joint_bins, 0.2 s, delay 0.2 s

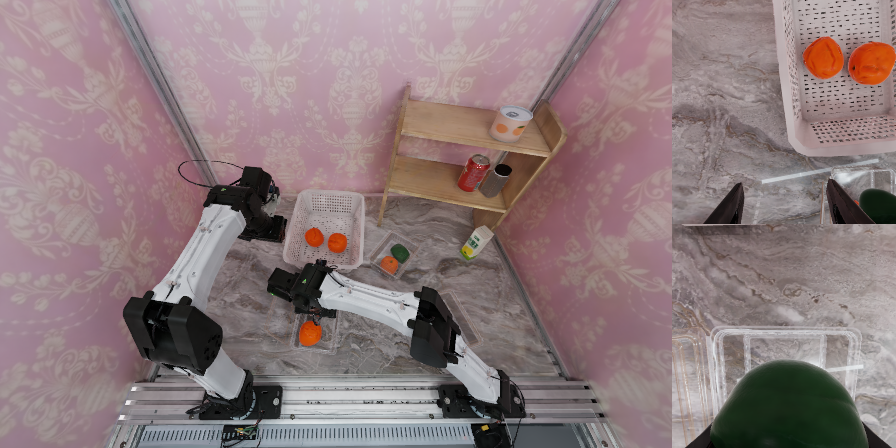R joints 68 135 125 -76 15 74, 222 115 88, 26 -5 -96, -13 -99 1, 65. L joints -9 97 98 -71 0 1, 375 248 229, 35 -6 -93, -17 -99 0, 60. Camera -53 66 798, 63 0 -77, 0 -100 0

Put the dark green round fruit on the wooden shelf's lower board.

122 109 112 137 133 115 154 121 121 122 126 126 138 224
